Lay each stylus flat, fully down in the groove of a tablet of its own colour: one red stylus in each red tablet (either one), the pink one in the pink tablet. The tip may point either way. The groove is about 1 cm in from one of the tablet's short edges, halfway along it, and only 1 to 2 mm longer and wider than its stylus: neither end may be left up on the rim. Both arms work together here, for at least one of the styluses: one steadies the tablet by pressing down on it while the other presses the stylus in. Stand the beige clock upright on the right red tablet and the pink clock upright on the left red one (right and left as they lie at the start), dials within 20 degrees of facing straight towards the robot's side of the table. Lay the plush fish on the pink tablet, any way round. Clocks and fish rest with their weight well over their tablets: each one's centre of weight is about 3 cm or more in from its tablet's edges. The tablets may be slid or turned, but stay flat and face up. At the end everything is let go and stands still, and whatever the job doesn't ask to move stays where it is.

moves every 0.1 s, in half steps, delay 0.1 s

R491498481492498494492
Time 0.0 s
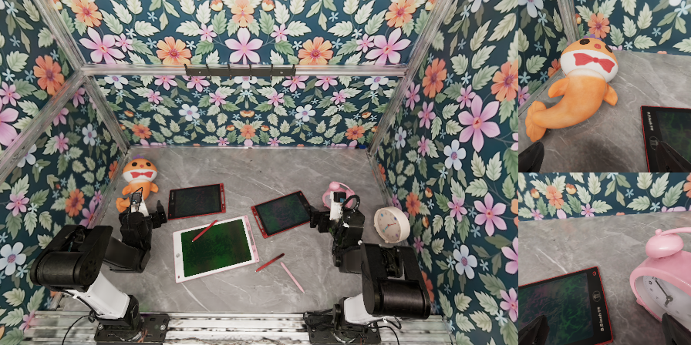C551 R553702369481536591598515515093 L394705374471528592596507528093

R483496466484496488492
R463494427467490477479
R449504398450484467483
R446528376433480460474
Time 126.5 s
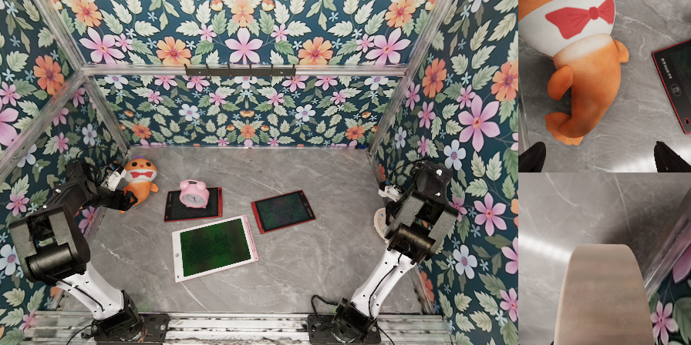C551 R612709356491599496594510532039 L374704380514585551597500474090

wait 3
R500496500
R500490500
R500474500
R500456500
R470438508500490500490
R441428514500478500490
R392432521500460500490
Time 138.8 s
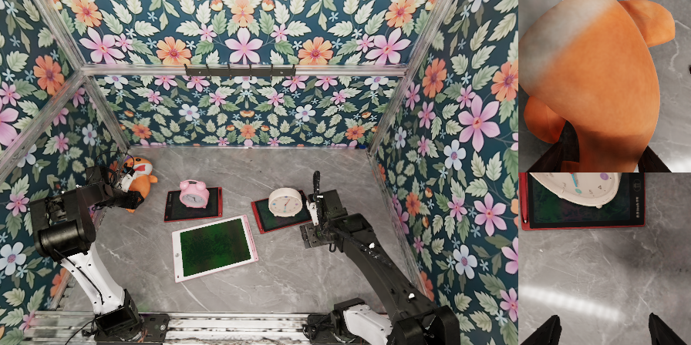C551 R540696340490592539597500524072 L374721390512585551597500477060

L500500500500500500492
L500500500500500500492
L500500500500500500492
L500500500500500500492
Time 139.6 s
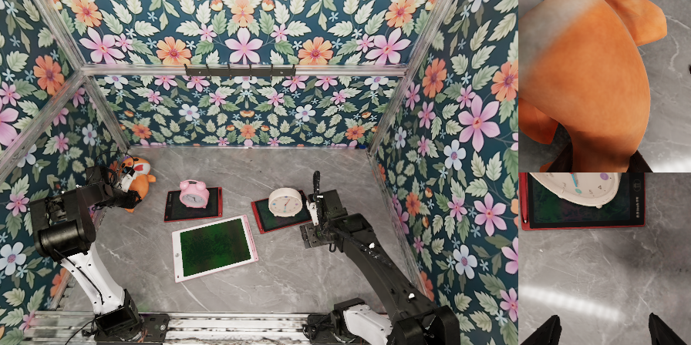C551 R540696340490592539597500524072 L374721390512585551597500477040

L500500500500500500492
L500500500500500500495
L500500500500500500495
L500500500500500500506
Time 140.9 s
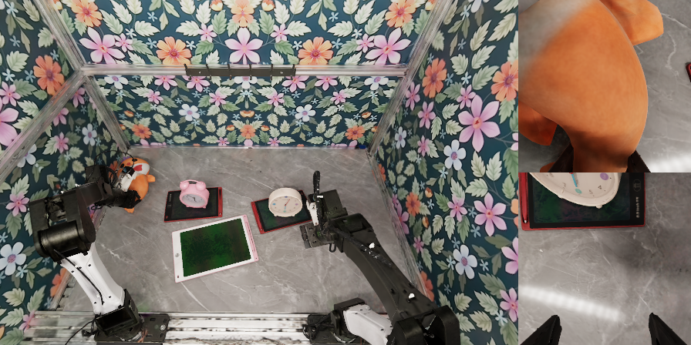C551 R540696340490592539597500524072 L375719388514587548597498477038

L559434392505524503500
L571448369503530502500
L579462360502536501500
L583466362501538498500
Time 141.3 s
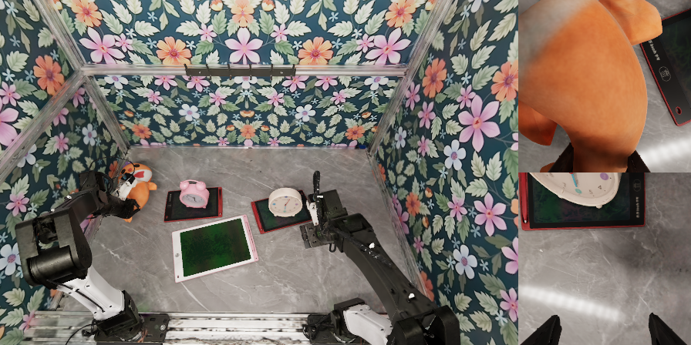C551 R540696340490592539597500524072 L383711371516587546595500468038

L585470362504540498500
L589474360502540497500
L592480357502540497500
L592484357502540494500
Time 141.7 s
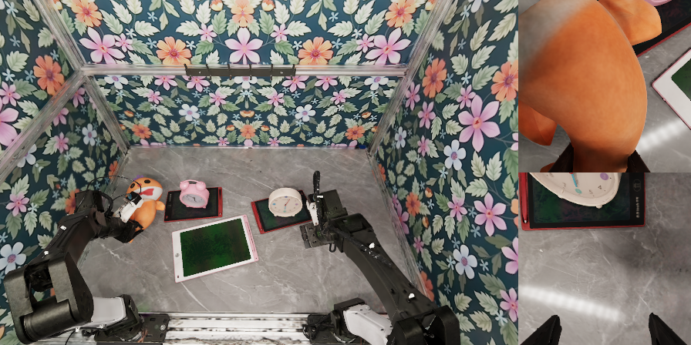C551 R540696340490592539597500524072 L394707349521587544588502453038

L602492359500540493500
L613500364497540490500
L631512387495540489500
L642522407495536489500
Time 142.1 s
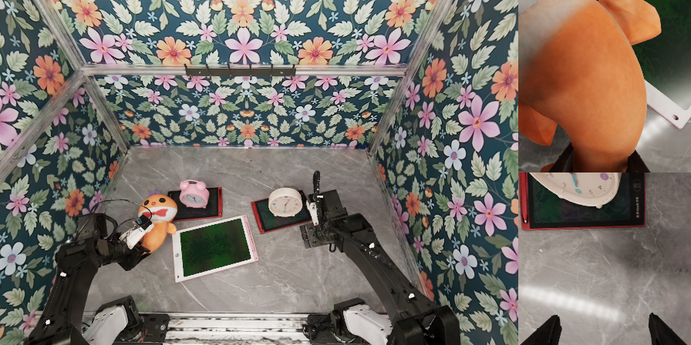C551 R540696340490592539597500524072 L408704328528586542578505437038

L647534452494530488500
L639538493494518491500
L609538533497502493500
L592530557507492493500
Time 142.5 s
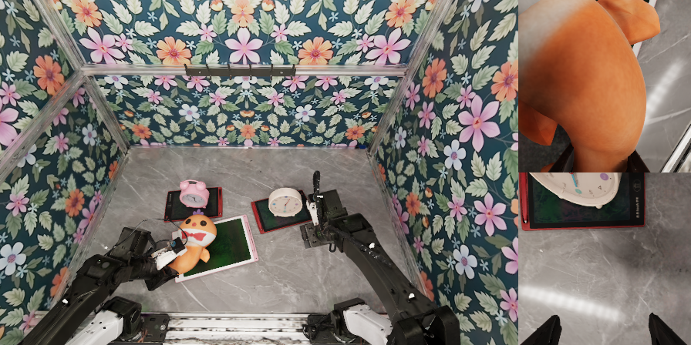C551 R540696340490592539597500524072 L433710316541587526555498417038

L555522561516486492500
L535516551520486489500
L518512540517490490500
L512518528513492492500
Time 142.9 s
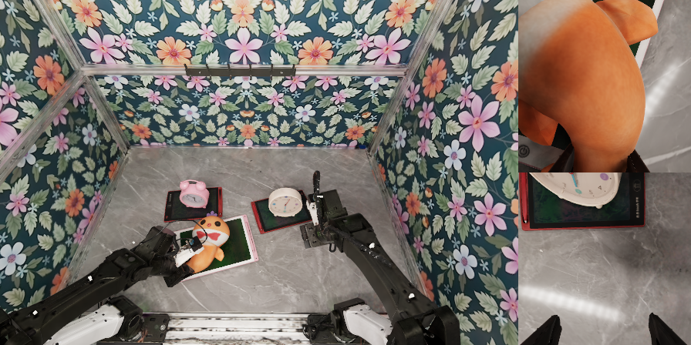C551 R540696340490592539597500524072 L441717320540588526557498418038

L508518520509496494500
L505520513508496496500
L502514511507498497500
L500512507
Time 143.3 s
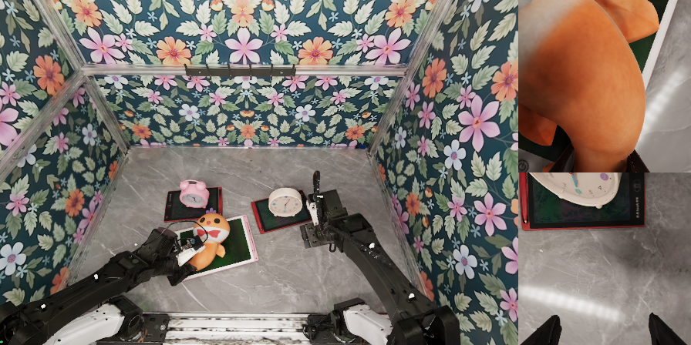C551 R540696340490592539597500524072 L442719323542586530559499419038

L499508504
L500508503
L499508502
L498506503
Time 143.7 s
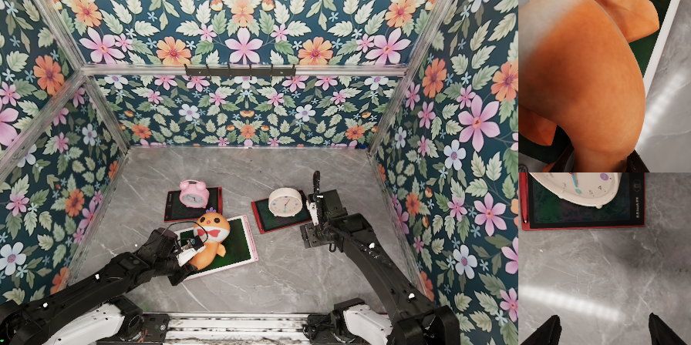C551 R540696340490592539597500524072 L443720323543585531559500419038

L497508500
L497508500
L497506500
L496506499
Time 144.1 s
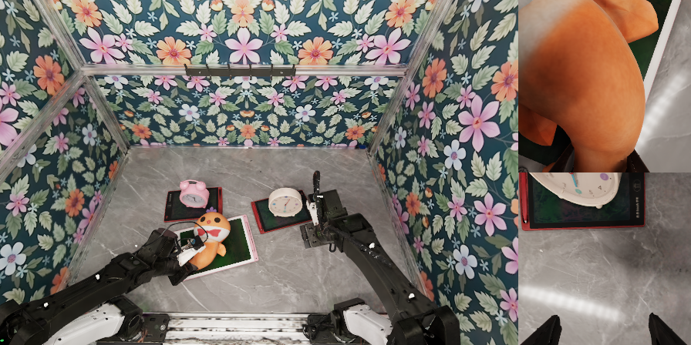C551 R540696340490592539597500524072 L443720323543584532559500419037

L497506498
L498506496
L496506495
L496504495
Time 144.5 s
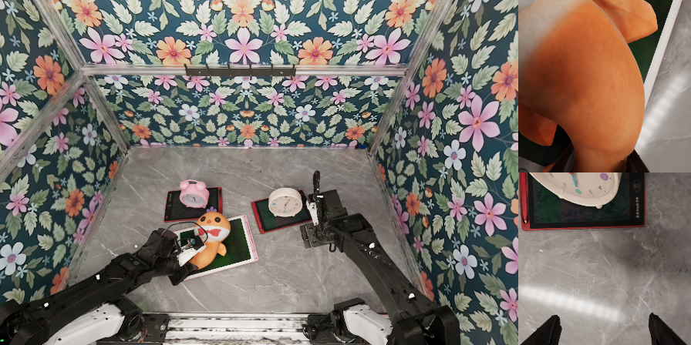C551 R540696340490592539597500524072 L443720324544584532559501419037

L496504495
L496504495496500502535
L496504495496498502535
L498502496497500500520
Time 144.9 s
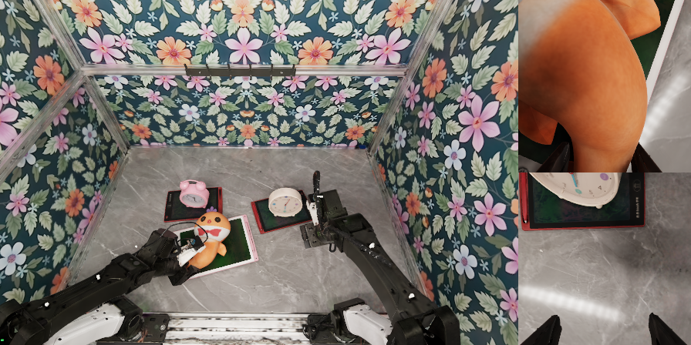C551 R540696340490592539597500524072 L442720323543585532559501419061

hold
L502496501
L504496501
L503488500
L498480499
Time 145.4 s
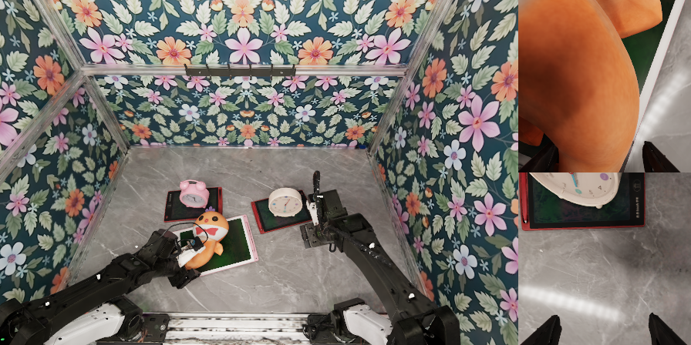C551 R540696340490592539597500524072 L442721323542585531560500420071

L493456495
L492434494
L487408494
L484396488
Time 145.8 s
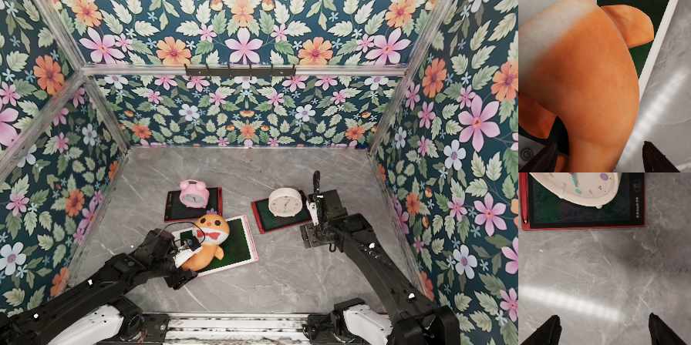C551 R540696340490592539597500524072 L440716322541585531560500420071

L472402488497494500500
L462416485490486503500
L447442495483464507500
L433460504479446509500
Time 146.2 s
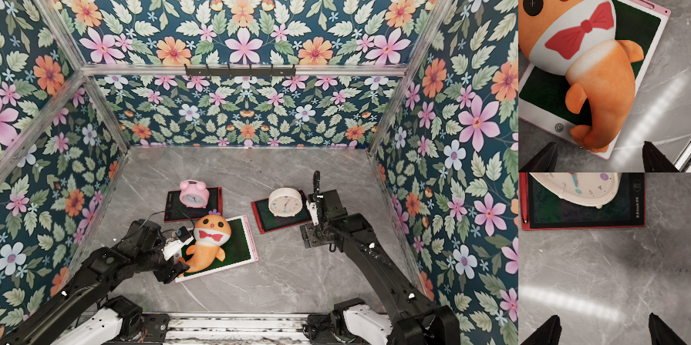C551 R540696340490592539597500524072 L436701322540585534565501424071

L424474515482430512500
L418480523485422511500
L423486526491424509500
L430488529497430508500
